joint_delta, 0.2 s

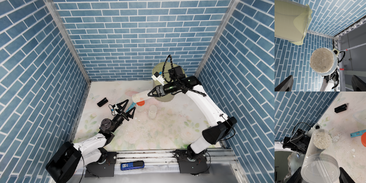R joints 26 93 103 -63 -51 6, 284 -34 352, 3 87 -50, 60 -41 -68, 56. L joints -36 60 12 65 6 -111, 255 97 281, 71 -65 28, 3 43 90, 91. Camera -137 54 903, 63 0 -78, -2 -100 -1

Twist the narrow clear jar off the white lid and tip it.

R503513498523471502458 L500498499516500497501
